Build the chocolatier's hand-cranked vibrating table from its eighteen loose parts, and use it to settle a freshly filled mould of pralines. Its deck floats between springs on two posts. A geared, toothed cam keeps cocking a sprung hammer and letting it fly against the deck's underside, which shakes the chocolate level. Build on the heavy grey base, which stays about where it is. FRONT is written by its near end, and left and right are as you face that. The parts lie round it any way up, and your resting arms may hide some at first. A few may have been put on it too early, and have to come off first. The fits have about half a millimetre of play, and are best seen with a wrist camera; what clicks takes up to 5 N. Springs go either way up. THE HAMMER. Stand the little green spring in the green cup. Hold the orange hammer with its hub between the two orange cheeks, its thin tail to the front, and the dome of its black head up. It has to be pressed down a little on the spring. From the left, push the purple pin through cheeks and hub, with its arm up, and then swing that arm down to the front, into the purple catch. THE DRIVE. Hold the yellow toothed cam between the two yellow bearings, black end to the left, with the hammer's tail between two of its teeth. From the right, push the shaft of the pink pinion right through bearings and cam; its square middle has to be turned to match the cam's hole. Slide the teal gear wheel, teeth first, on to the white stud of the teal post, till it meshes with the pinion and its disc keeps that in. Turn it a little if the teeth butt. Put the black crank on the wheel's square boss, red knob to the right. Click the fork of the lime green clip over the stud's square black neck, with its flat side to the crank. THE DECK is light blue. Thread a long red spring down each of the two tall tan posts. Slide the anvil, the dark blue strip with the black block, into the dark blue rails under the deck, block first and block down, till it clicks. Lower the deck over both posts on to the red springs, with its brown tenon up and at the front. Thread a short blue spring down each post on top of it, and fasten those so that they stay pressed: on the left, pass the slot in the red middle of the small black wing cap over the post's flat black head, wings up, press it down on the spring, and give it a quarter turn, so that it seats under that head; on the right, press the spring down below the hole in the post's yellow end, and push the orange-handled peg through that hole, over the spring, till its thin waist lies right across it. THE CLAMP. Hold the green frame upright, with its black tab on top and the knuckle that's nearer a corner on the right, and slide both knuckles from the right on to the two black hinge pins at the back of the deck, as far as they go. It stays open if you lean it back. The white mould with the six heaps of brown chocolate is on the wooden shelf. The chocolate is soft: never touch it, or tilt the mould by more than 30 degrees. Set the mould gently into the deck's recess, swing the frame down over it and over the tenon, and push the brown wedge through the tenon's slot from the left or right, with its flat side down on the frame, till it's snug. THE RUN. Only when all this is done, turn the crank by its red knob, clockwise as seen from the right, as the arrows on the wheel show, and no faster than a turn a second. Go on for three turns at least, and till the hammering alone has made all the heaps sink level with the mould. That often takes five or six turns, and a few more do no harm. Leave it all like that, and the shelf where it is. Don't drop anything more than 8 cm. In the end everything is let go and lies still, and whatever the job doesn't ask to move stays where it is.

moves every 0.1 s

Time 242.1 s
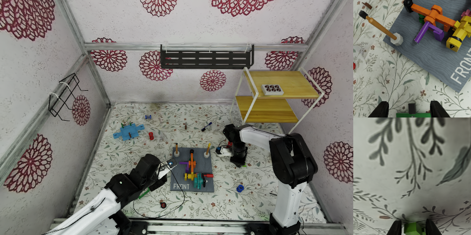C550 R583705344525596489543499590030 L485674323535575556550535421043

R501499501501482499500
R503498501502478499500
R503498501502475500500
R504498499501474499500
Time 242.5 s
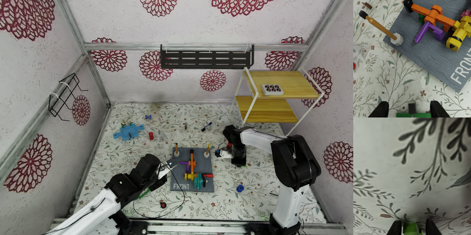C550 R583705344525597495526498596030 L485674323535575556550535421043

R505498497499477498500
R506498495498480497500
R507498494497486497500
R508498494498491497500
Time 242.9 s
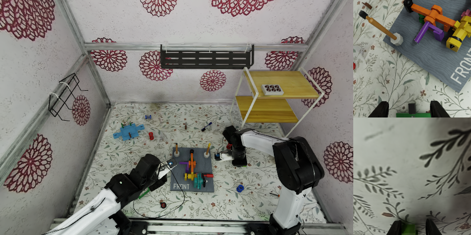C550 R582705344524597500510498599030 L485674323535575556550535421043

R508498494498495497500
R507498494498496496500
R507498493498497496500
R507498493498497496500
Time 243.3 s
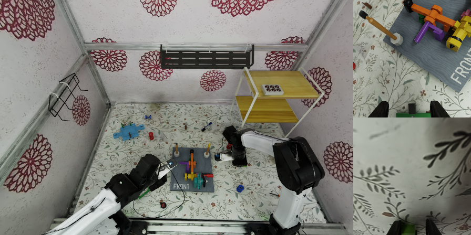C550 R582705344525597500508498600030 L485674323535575556550535421043

R508498494498498497500
R508498494498498497500
R509498494498499496500
R510497494498499496500
R510497494498499496500
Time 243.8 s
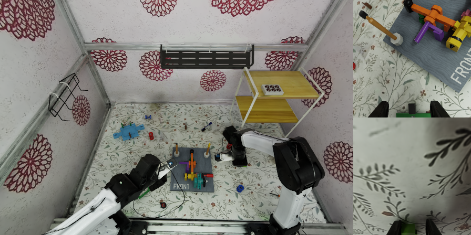C550 R583705344525597500507498600030 L485674323535575556550535421043

R509497494498499497500
R508498494498499497500
R508498494498499497500
R508497494498499497500
R508497494498499497500
